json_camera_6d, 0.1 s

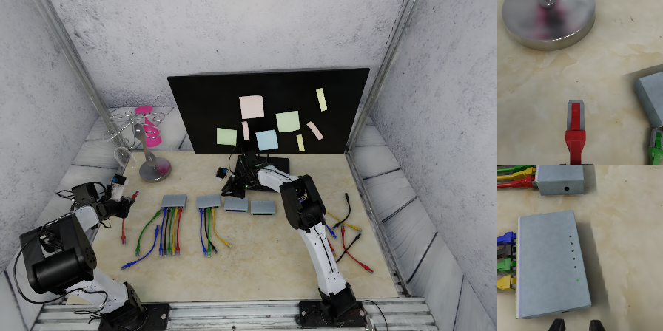R -102 112 1008, -78 42 47, 2 -73 68, 14. L -464 138 930, 19 -10 98, 97 20 -17, 5. Camera 877, -1 -67 -74
{"right": {"position": [-0.102, 0.112, 1.008], "rotation": [-0.627, -0.540, -0.562, 0.021, -0.732, 0.681], "gripper": 0.014}, "left": {"position": [-0.464, 0.138, 0.930], "rotation": [0.179, -0.974, -0.137, 0.965, 0.201, -0.167], "gripper": 0.005}}

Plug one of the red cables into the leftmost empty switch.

{"right": {"position": [-0.102, 0.112, 1.008], "rotation": [-0.627, -0.540, -0.562, 0.021, -0.732, 0.681], "gripper": 0.014}, "left": {"position": [-0.427, 0.120, 0.875], "rotation": [0.116, -0.989, -0.090, 0.983, 0.127, -0.134], "gripper": 0.000}}
